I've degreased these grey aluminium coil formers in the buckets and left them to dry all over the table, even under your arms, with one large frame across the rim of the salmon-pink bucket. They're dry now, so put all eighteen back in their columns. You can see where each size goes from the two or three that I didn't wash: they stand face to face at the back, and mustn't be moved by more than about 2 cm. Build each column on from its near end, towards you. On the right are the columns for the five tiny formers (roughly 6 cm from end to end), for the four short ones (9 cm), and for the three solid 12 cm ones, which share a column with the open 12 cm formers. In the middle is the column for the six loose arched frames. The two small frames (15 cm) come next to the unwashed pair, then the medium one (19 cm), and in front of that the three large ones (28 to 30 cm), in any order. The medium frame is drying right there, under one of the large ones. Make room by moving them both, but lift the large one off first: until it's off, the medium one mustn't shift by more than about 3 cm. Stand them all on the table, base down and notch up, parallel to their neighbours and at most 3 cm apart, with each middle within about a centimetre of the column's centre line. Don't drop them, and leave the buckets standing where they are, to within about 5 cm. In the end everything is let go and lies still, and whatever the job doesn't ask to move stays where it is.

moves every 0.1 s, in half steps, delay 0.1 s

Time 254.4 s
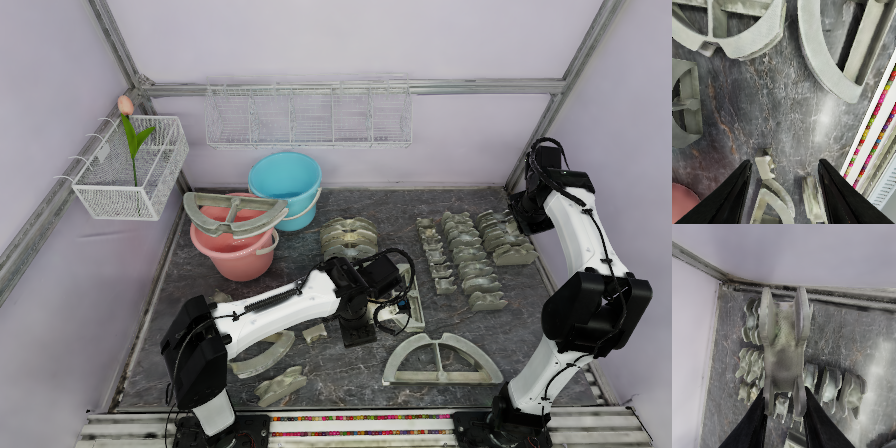C550 R618665387531589534522528407032 L511686327513599509520506402064

R538520432468522502490 L377542438470476556500
R522526428468522511490 L376540436469476558500
R517536448476520513490 L369538432469476563500
R515546470485518513490 L365532430468476564500
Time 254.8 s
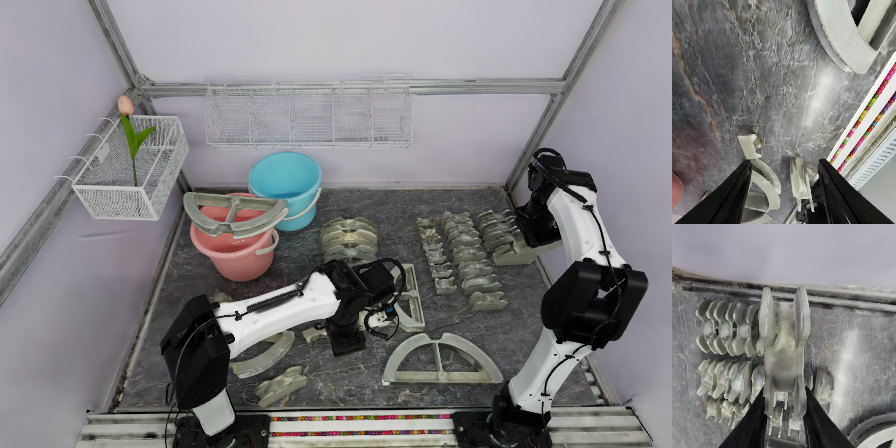C550 R622673378530595514514510401032 L501690321499600501529501404064

R513560491492516507490 L365528430470476565500
R513570500495512502490 L370522433470478565500
R513552504498510499490 L389514445474482556500
R513542509502508496490 L398508449476486553500
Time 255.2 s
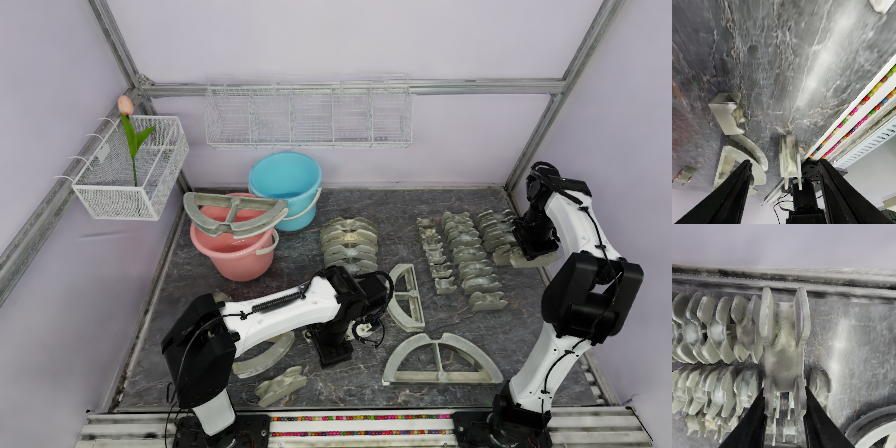C550 R623683376524597505509503400032 L491694315483598491538498408064

R515532510503508495490 L402504451478488549500
R515532505501508494490 L403502449478488549500
R515532501499508493490 L407500453479490547500
R513528496498506495490 L414498457480492544500
